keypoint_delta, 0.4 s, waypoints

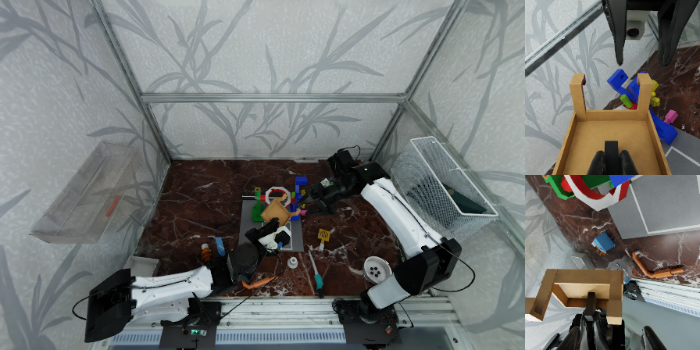R 142 626 379, -71 70 -4, 64 62 -46, 45. L 40 644 329, 51 8 85, 66 59 -45, 10. Camera 894, 0 77 64, 100 0 0

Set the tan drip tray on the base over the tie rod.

R508496499497497498503501492 L499500500495494504508505495
